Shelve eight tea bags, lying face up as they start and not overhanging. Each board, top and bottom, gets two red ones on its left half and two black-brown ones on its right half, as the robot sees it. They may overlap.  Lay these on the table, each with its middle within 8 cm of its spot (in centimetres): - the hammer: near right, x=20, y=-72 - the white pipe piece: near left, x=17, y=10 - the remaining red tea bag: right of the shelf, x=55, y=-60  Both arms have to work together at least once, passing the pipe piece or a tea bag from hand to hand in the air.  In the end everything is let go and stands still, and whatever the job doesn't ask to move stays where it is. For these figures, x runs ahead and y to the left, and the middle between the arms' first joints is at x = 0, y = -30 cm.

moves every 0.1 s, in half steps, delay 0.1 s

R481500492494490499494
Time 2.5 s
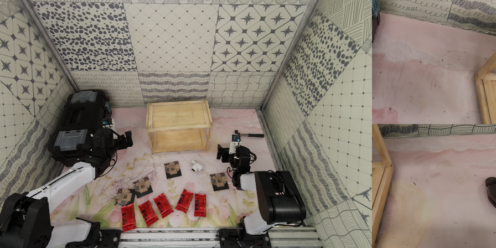C551 R557700377491539592600506507093 L426678378500547588598483510093

R462498485488480497494
R443496479482468496489
R431490478481460494489
R431492478479456491489
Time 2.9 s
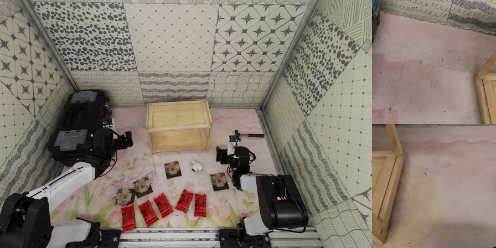C551 R552701375484544588599505515081 L426678378500547588598483510093

R432498476478454491489
R433502472476452488489
R433504470474452488489
R434502468476450486489
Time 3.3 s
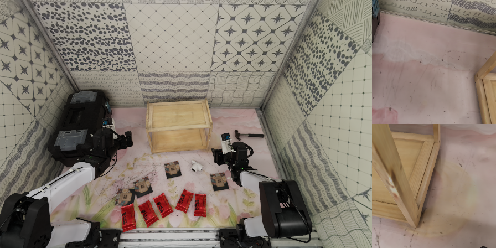C551 R543700372469554578594504534065 L426678378500547588598483510093

R436500467476450486489
R438502465477450484489
R439504463477450482489
R437510461477450482492
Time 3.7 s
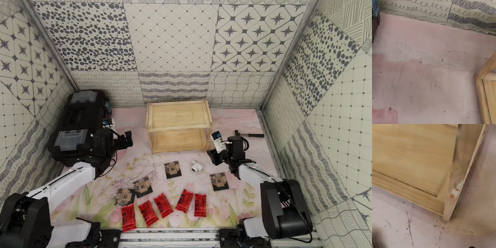C551 R535699370457563565584501554048 L426678378500547588598483510093

R438516459476452480500
R442516458478454480500
R447514461481460483500
R457512465483466486500
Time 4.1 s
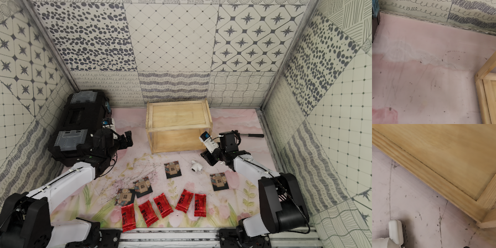C551 R526700366452573549570499571043 L426678378500547588598483510093

R471510473488476491500
R476504478489480493500
R478502480491482494500
R473500485493484494500
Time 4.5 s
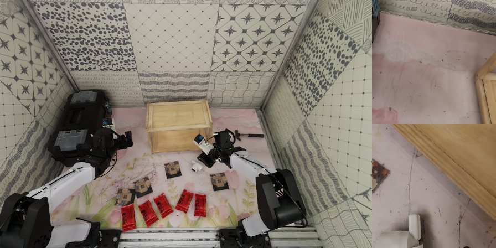C551 R522702363451578539562499578043 L426678378500547588598483510093

R473500485493484494500
R476502486493486494500
R480500489495486495500
R484500490495488495500
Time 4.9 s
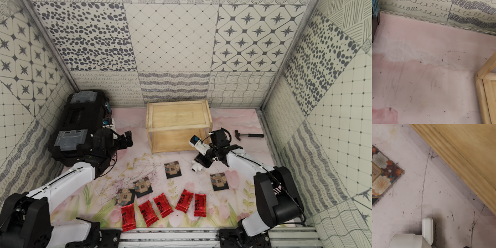C551 R518702361450580534556500583043 L426678378500547588598483510093

R487498493497492497500
R493498496497494497500
R495498497
R494498499
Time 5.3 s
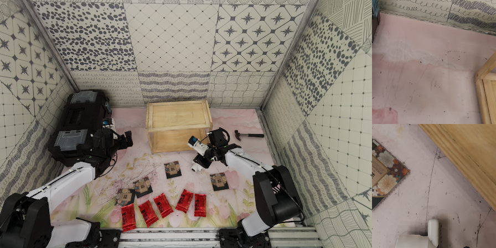C551 R517702360450581532554500584043 L426678378500547588598483510093

R494498499
R496498499
hold
hold
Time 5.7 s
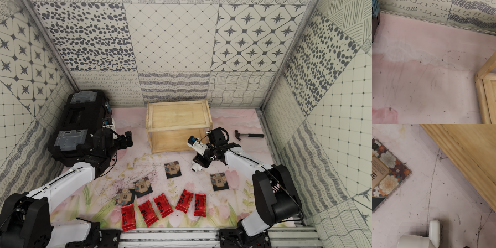C551 R516702360450581531553500585043 L426678378500547588598483510093

hold
hold
hold
hold
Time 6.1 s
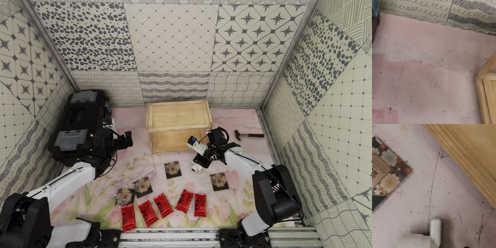C551 R516702360451582530553500585043 L426678378500547588598483510093

R493506504497502485500
R486514509495504470500
R485520511494508457500
R498528510491514449500
R509536506490518446500
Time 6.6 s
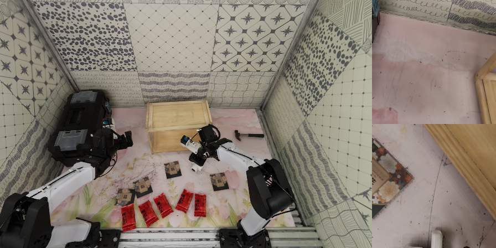C551 R511703362461587529550494586043 L426678378500547588598483510093

R513542505490520446500
R518548502491518461500 L508496494502506500494
R520552501494516474500 L513490487504510501494
R525546500497514487500 L524484477505518503495
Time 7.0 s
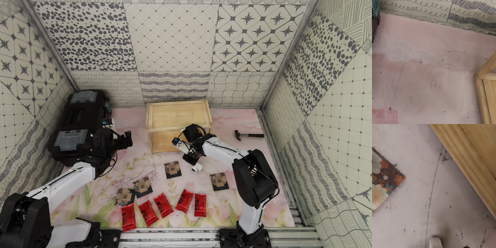C551 R509709363482595526551486585043 L426679377500547588598483509089

R518536500499510494500 L532476470509524504500
R513534499501508496500 L536472467509530504500
R511538496499508496500 L538474468509532504500
R511540496499506498500 L540478470509532504500
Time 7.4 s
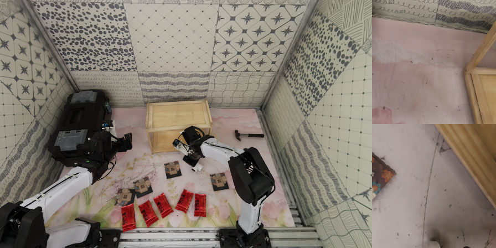C551 R510713364485595527553485584043 L429676374508544589599484500086

R512540494499506498500 L538484468509532504500
R512532494500506498494 L540484468509534504500
R509524496500506498494 L540482470509534504500
R509518496500506498489 L532482479509526504500
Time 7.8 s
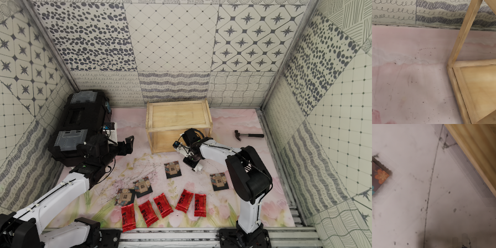C551 R510716363486595527553485583038 L434673369520541589598485486086

R509516496499506498489 L527486480508524502500
R510516494499504498489 L523488479508522502500
R512516493497504497489 L523486481508522502500
R510514492497504497489 L518486484508518502500
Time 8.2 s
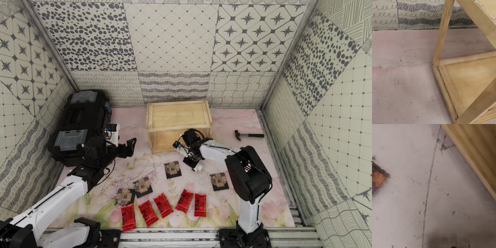C551 R510717364486595527554484583022 L437672367529539588596486475086

R507508496499504498489 L518488486508516502500
R504504499500502500491 L516490485506516501500
R504502499500502500493 L516486483508518502500
R502502499500500500495 L516484485508518502500
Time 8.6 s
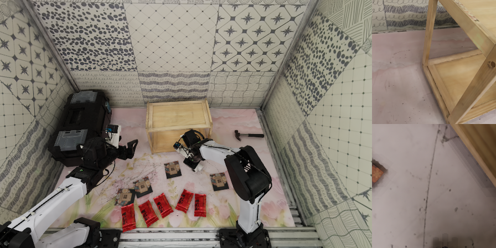C551 R511718363487596527555484582012 L440671365535537586594486468086

R502502499500500500495 L511488486506514501500
R502502499500500500504 L509494490504510501500
R502502499 L504498493504506501500
L501498494
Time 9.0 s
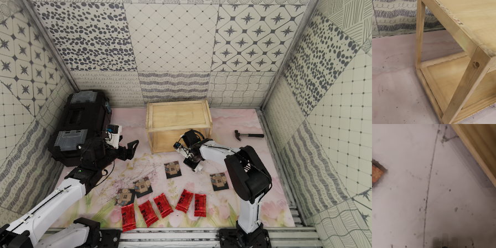C551 R511718363487596527555484582012 L441670364539535585592487463086

R502502499 L501496494
R502502499 L501492496
L501492496
L500496498
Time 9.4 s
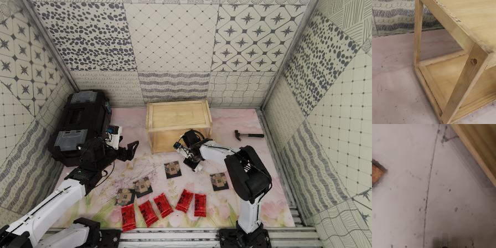C551 R511718363487596527555484582012 L441670363540535585592487462086

hold
R502502499
R502502499
hold
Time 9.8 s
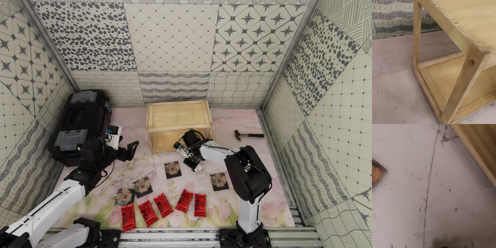C551 R511718363487595527555484582012 L442669363541534585591488461086

R502502499
R502502499 L508496494502508500500
R502504499 L516492485504516499500
R502484499 L523488479506524499500
R502464499 L526486475509528498500
R501436496504494509500 L528486476509530498500
